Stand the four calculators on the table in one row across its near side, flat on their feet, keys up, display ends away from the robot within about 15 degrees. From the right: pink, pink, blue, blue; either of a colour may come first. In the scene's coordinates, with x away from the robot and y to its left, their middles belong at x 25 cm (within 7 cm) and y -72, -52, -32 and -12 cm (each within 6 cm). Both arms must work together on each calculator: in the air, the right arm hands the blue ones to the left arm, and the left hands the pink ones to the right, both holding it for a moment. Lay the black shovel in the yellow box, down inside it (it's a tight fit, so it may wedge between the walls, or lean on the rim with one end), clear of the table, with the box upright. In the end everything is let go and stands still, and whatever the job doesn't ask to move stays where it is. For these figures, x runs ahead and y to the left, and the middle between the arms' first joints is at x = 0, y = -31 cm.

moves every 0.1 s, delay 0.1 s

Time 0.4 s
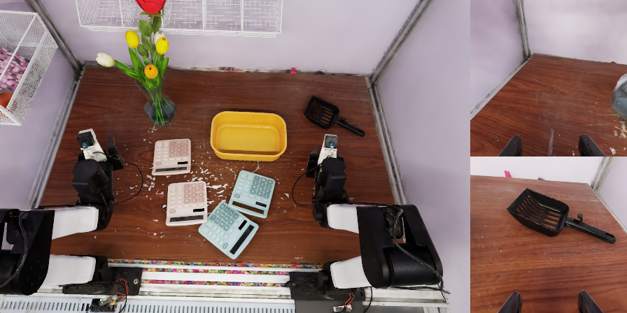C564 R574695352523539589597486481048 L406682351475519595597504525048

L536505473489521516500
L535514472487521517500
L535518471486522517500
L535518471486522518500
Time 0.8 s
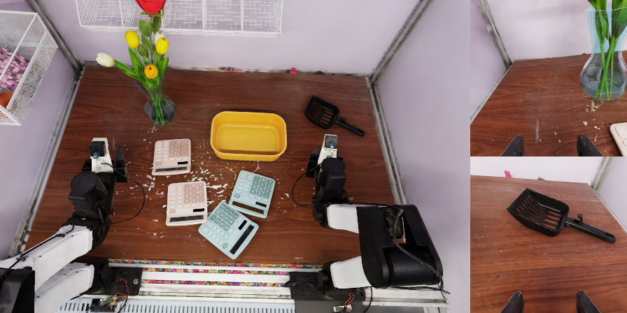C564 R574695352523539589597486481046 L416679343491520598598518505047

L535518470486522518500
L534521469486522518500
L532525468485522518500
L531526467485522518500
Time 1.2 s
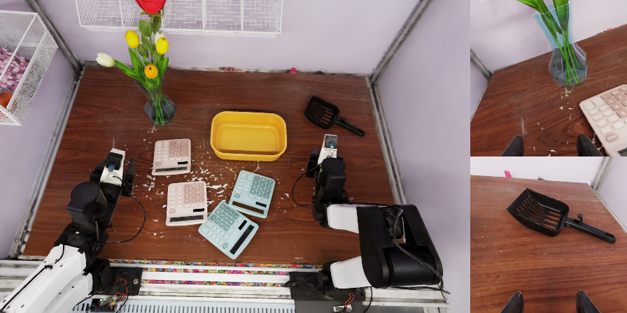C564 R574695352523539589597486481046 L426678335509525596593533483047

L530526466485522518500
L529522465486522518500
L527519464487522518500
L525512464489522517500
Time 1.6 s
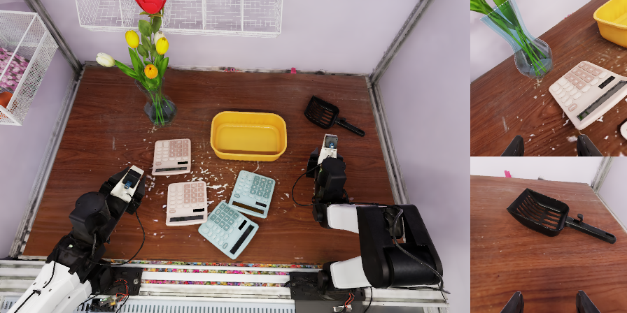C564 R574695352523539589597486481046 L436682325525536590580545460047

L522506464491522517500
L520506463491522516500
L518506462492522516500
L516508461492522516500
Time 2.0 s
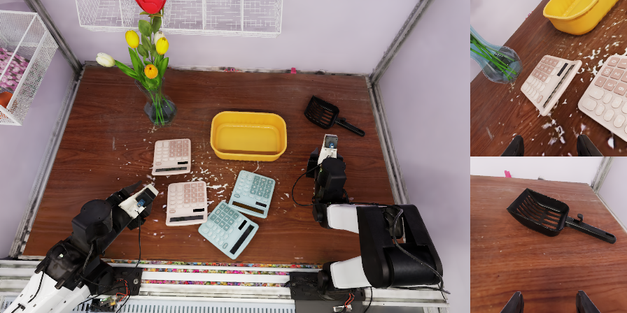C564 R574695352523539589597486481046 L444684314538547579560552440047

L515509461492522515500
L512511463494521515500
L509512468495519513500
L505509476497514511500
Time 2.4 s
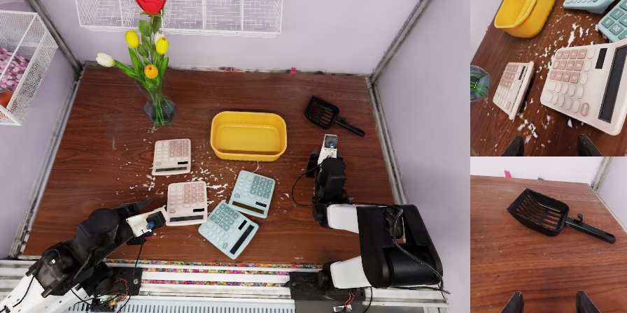C564 R574695352523539589597486481046 L450688302549559564535555424047

L503507482498511508500
L503504486499509506500
L503503488500508505500
L503502490501507504500
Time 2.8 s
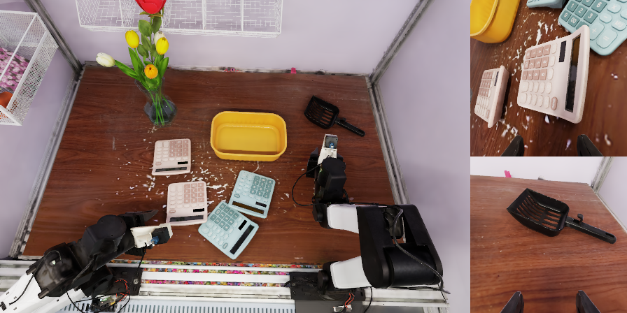C564 R574695352523539589597486481046 L452692296551565555519554418047

L502502492501505503500
L501503494501504503500
L500504494500504503500
L500505494500504504500
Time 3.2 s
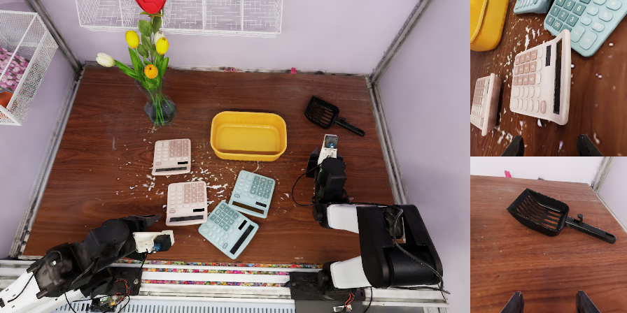C564 R574695352523539589597486481046 L453693293553567552512555417047

L500506494500504504500
L499506495500503503500
L498505497
L497505499
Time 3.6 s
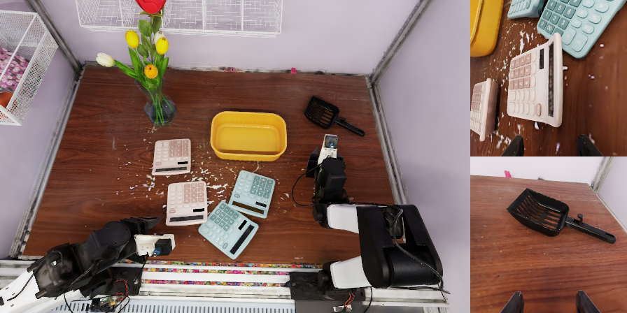C564 R574695352523539589597486481046 L454693292554567550508555417047

L497504499
L497504499
L498504499
L498504499
L498502499
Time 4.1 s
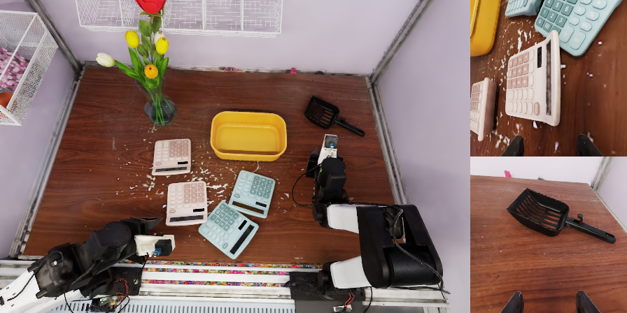C564 R574695352523539589597486481046 L454694291554568550507555417047

hold
hold
hold
hold
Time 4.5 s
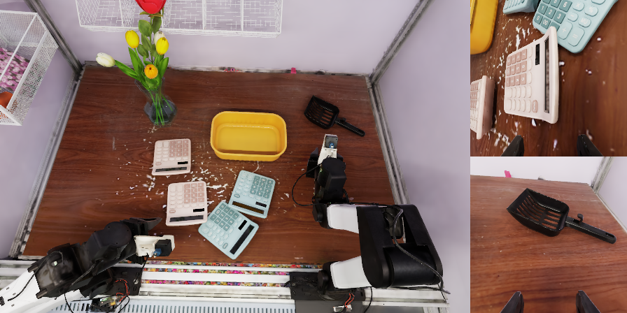C564 R574695352523539589597486481046 L453694291553569550507555417047

hold
R497500501498499502500 L504505503
R494499502496498504500 L507510505
R490497502494496507500 L511515509
R486491505494495509500 L514514511
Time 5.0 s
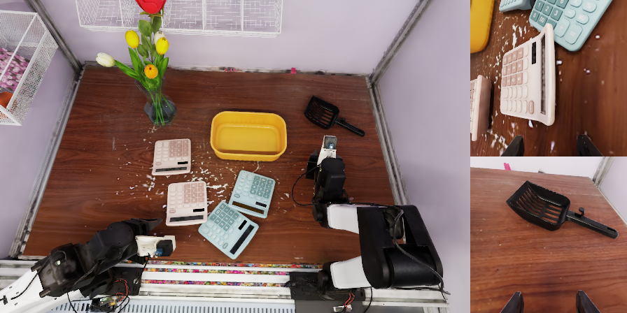C564 R574697351522543588597486482046 L453697291552570549506554416047

R483488504493495511500 L515509513502500497500
R480490500490494513500 L516503515503500495500
R480493496487494514500 L516500516504500494500
R479494494486494514500 L516500515503500494500
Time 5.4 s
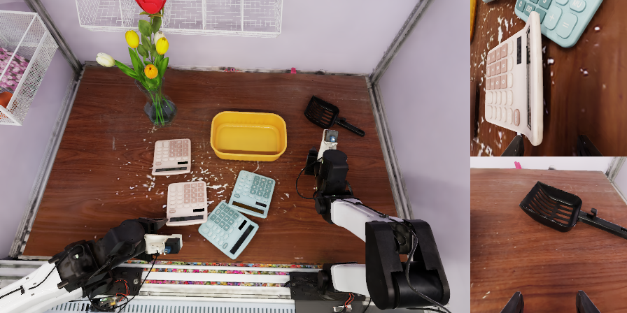C564 R570693352514549586599494487046 L456704293549572548504554416047

R478495492485494514500 L515500513503501495500
R477496491485494514500 L514498511503501495500
R476494489485494515500 L512495509503501495500
R475492489485494515500 L509494507502501495500
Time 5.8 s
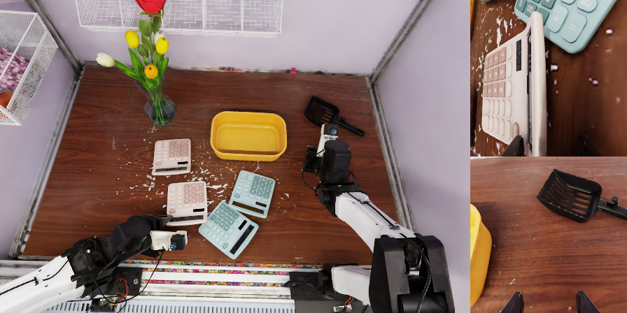C564 R565691351504561579600505492046 L458706296550572549504554416047

R475490488486494515500 L507494505502500495500
R474490488486493515500 L505496503501500496500
R474490488486493515500 L504497502500500497492
R473490488486494514500 L504497502500500498492
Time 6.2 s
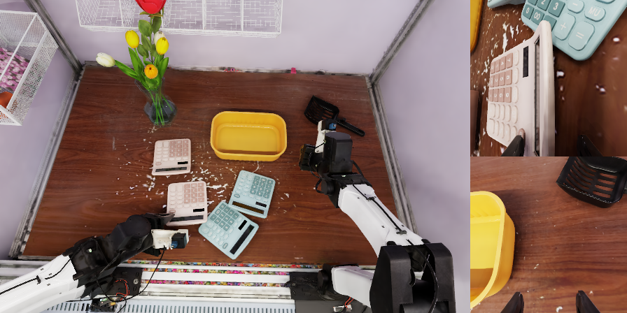C564 R559689349491570571598517495046 L459705297551570550506555417045

R473489489486494514500 L503498502500500498489
R472491488485494514500 L502498502500500498492
R472493488484494514500 L502498501500500499484
R471495487483494514500 L501499500500500499487
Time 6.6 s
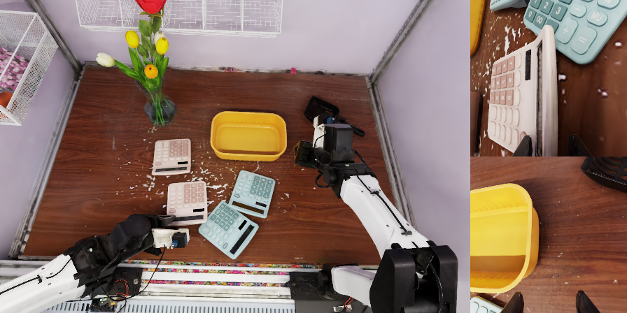C564 R553685348479576562596529497046 L460705297553569550507555417030

R471495487483494515500 L501500500500500500473
R470494487483494515500 L500502499499500501479
R470493487484494515500 L498505497498501502483
R469492487484494514500 L497507495497501503484
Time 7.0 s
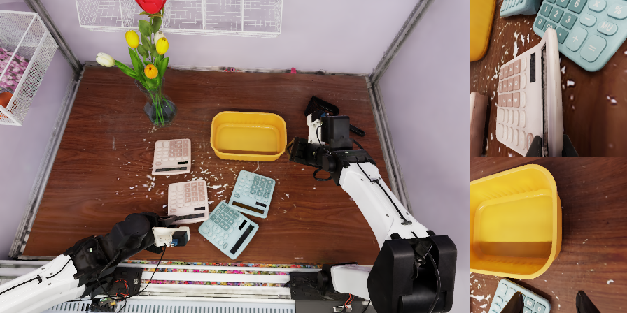C564 R545684346466580550591541497046 L461703299554566552508557419017

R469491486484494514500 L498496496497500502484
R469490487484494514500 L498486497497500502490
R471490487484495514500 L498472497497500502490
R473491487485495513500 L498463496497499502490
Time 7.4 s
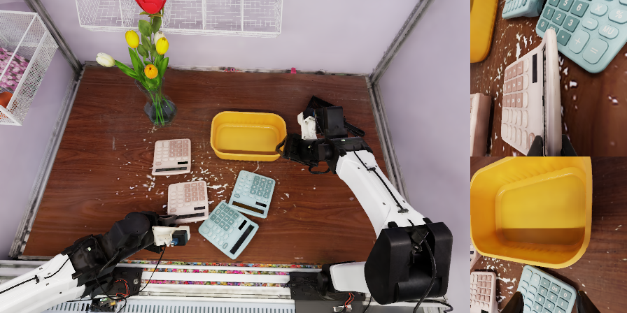C564 R537682344454580537586551495046 L461700299554567551507557418015

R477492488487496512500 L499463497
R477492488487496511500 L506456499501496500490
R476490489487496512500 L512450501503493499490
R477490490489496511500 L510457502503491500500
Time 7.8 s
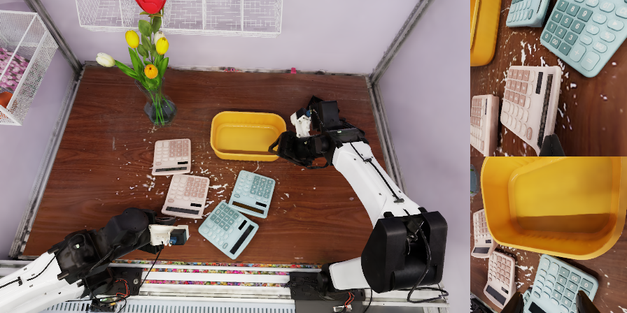C564 R532680342445579527581559492046 L463690296553571547504553415000

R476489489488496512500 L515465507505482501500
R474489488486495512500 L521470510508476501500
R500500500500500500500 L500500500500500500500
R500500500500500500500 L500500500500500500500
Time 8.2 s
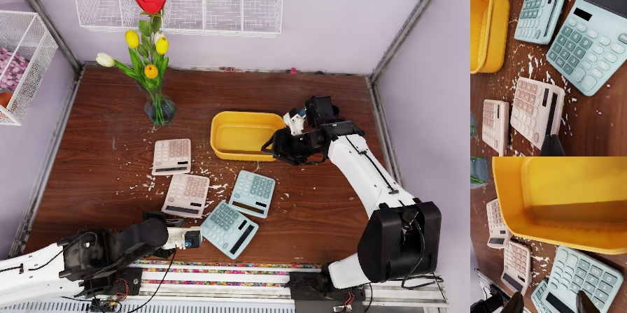C564 R526679341438576519576565489046 L470683293546574549505553415000

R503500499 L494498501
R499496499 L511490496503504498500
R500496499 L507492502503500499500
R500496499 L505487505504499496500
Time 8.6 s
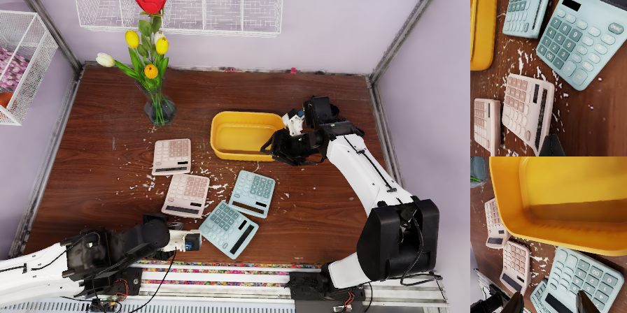C564 R526680341438576519576564489046 L468686292544577546503551414000

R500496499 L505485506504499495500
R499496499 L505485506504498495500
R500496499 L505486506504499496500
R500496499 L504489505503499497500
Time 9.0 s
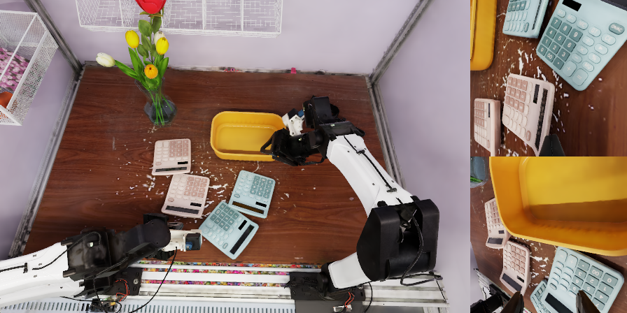C564 R526680341438576519576564489046 L468685292545576547503551414000

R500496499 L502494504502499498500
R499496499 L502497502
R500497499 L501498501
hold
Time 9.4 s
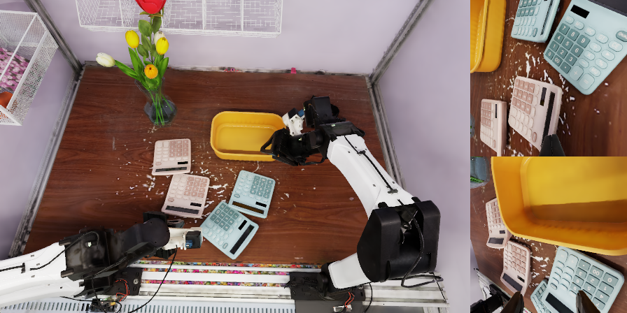C564 R526679341438576519576564489046 L469683293546574549505553415000

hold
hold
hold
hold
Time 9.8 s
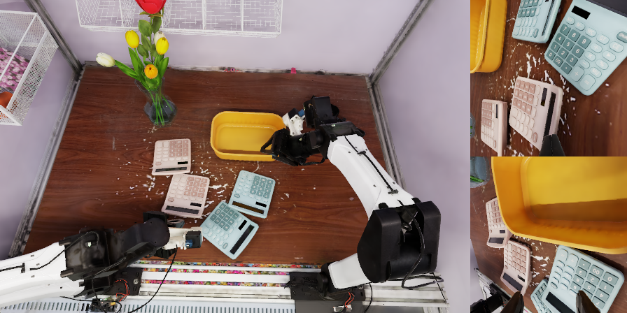C564 R526679341438576519576564489046 L469683293546574549505553415000

hold
L492505503502504499540
L484510507503507499540
L476518508505511498531
L476526504506515500507
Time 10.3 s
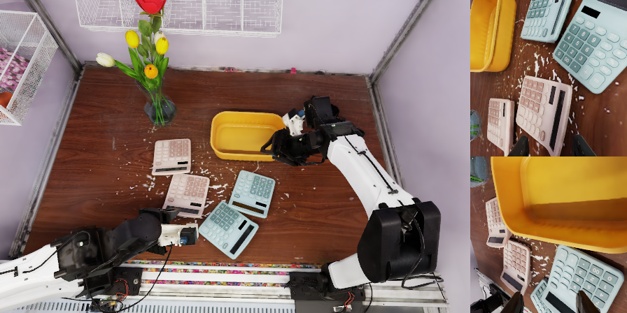C564 R526679341438576519576564489046 L466682296549570552508556417040

L482527499506518501500
L493520496504517501500
L497518494504516501500
L499516493504515500500
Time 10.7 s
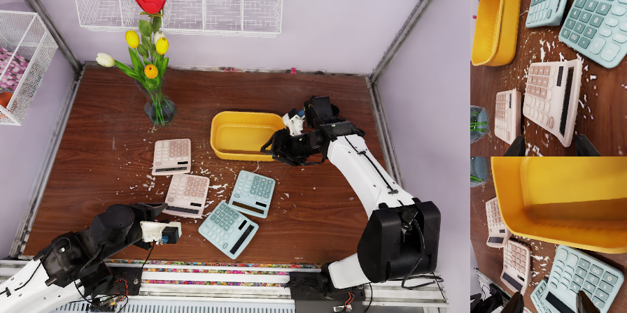C564 R526679341438576519576564489046 L458686300554565554502562422044

L496517494504513499500
L497517494503512499500
L499516494502511499500
L502513493500510499500
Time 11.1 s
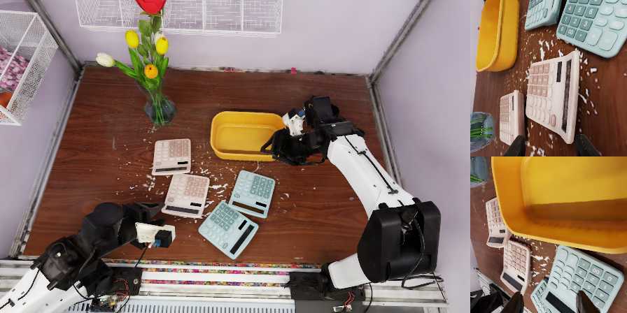C564 R526679341438576519576564489046 L455688300558561554497567426044

L502513493501510499500
L500513494502509499500
L498515494502508499500
L500514493501507499500
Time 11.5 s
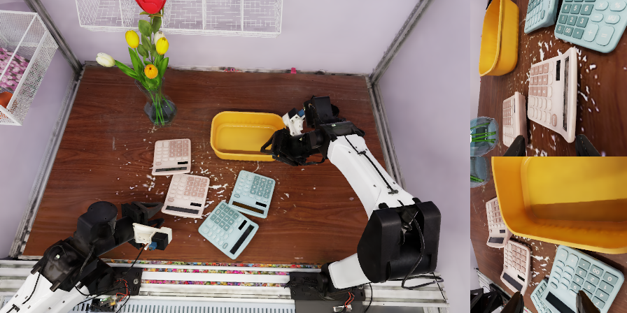C564 R526679341438576519576564489046 L454689301561558553494571429044

L503512492499507499500
L505511492498506499500
L504511493497504499500
L503511494497503499500
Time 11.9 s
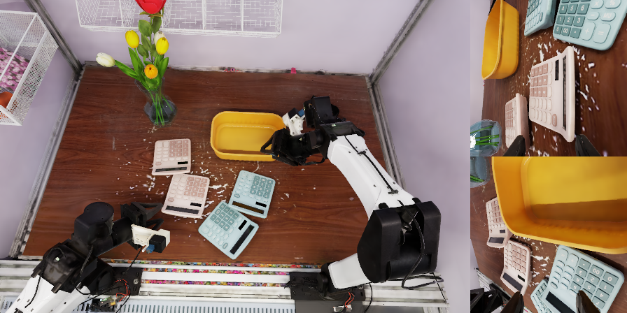C564 R526679341438576519576564489046 L454690301563557553492573432044

L502511494496503499500
L502509495497503499500
L501505497
L501503498
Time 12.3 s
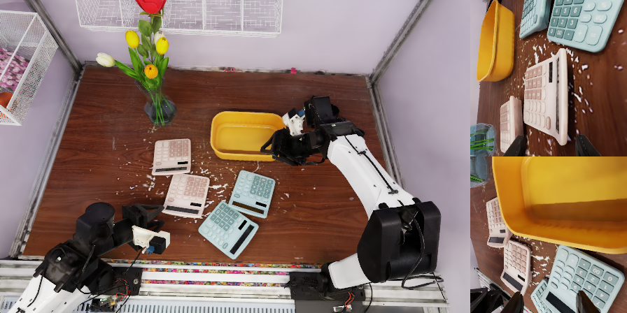C564 R526679341438576519576564489046 L454692300565557550491571430044

hold
hold
hold
hold
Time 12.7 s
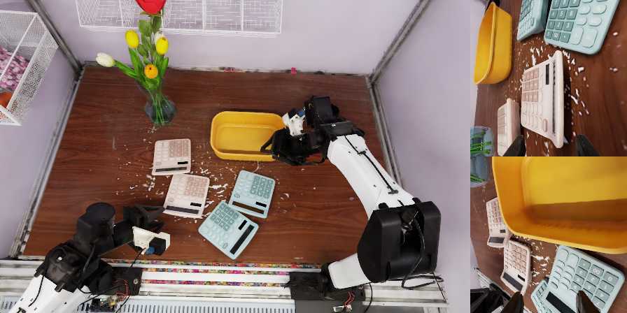C564 R526679341438576519576564489046 L455692299566557549490571430044

L501507504499499501500
L504515506498499502500
L506521509497499502500
L507521511498498502500
L509513514
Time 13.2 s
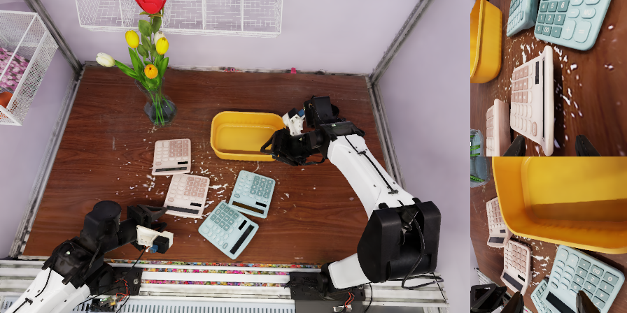C564 R526679341438576519576564489046 L455698300564561546488567427044

L511506515503498499500
L511502516504497498500
L511501516505497498500
L510500514504497498500
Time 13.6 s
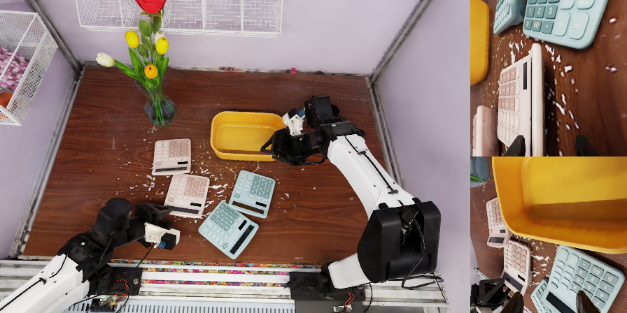C564 R526679341438576519576564489046 L458703302564563544486566426044

L508499513504497498500
L506496511504497498500
L504496508503497498500
L502497505502498498500
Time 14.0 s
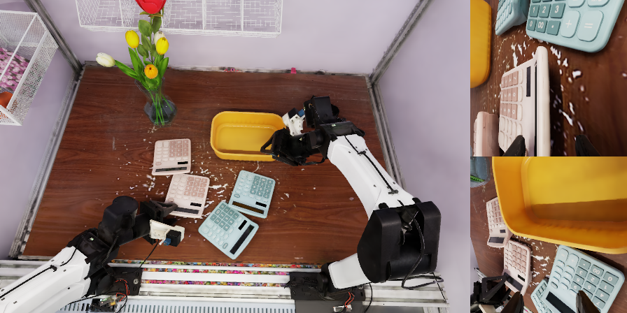C564 R526679341438576519576564489046 L461704305564562546487567427044

L500499502
L500500501500498500494
L500501500500498500494
L499501501500498500489
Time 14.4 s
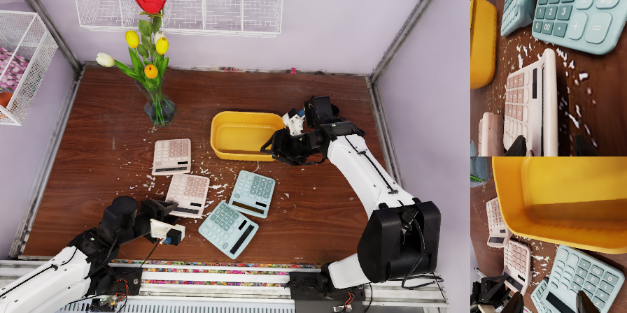C564 R526679341438576519576564489046 L461704305564560547489569428041

L499500501500498500492
hold
hold
hold
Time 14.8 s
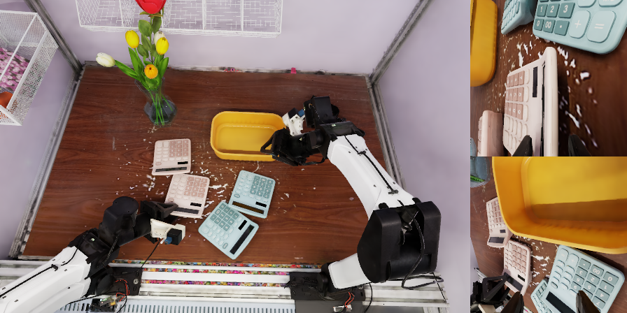C564 R526679341438576519576564489046 L461704306564560548490568428033

hold
L501501499500501500488
L501501499500501500488
L501500500500501500473
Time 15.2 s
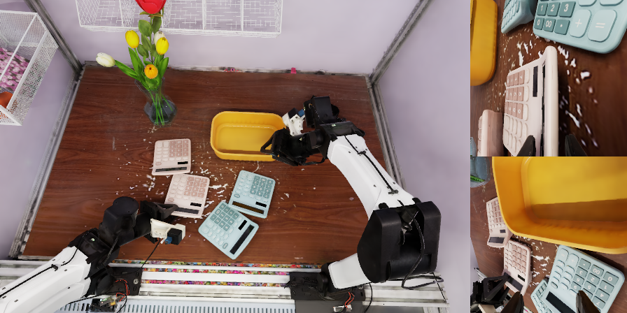C564 R526679341438576519576564489046 L461704306563560548490568428025

L501500500500501500478
L500502498499501501486
L500501499499501500486
L500501499499501500486
L500502499
L501501498
L501500496
